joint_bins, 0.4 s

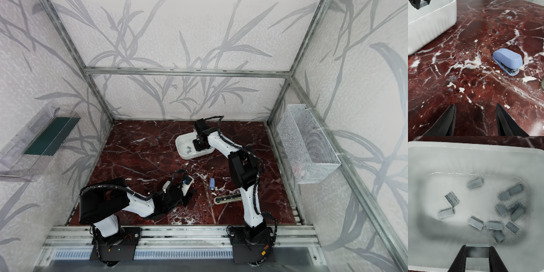R joints 28 123 98 -41 2 4, 454 -66 85, 39 17 -91, 39 -92 0, 25. L joints -65 99 25 42 -23 -13, 214 -18 46, 67 -55 -50, -64 -77 0, 48. Camera -130 -64 901, 63 -2 -78, -1 -100 3

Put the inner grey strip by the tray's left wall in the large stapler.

136 71 36 188 140 138 58 128 128 128 128 128 128 132
